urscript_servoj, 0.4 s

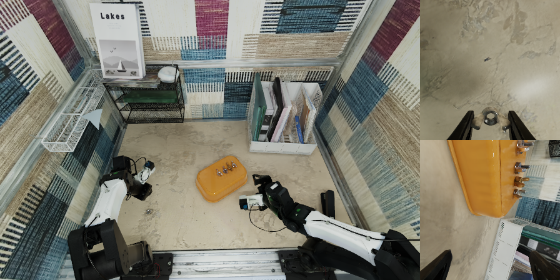R joints 40 59 19 6 18 -79, 266 -144 99, 78 28 -55, 52 19 83, 88. L joints 14 74 48 -47 12 40, 267 335 85, 31 -14 -94, -46 -89 -2, 42. Camera -106 52 891, 62 0 -78, -2 -100 -1
servoj([0.7053, 1.0305, 0.3402, 0.0991, 0.3066, -1.3827]) # right
rq_move(2) # right
servoj([0.2515, 1.2973, 0.8360, -0.8118, 0.2143, 0.7055]) # left
rq_move(135) # left

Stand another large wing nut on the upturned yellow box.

rq_move(1) # right
servoj([-0.0519, 1.3229, 1.0589, -1.0334, 0.1903, 0.5998]) # left
rq_move(151) # left
